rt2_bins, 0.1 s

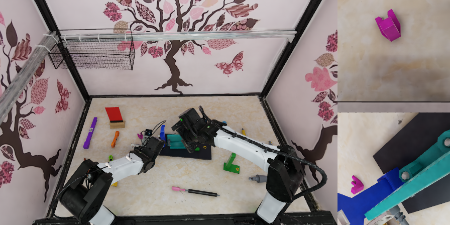R 340 1 156, 45 36 -82, -59 -57 -58, 89. L 327 185 58, 66 23 -71, 1 -95 -30, 12. Camera -126 64 894, 64 -1 -77, -3 -100 0

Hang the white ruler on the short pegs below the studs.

0 128 127 130 129 134 130 0 124 118 127 120 120 124 255
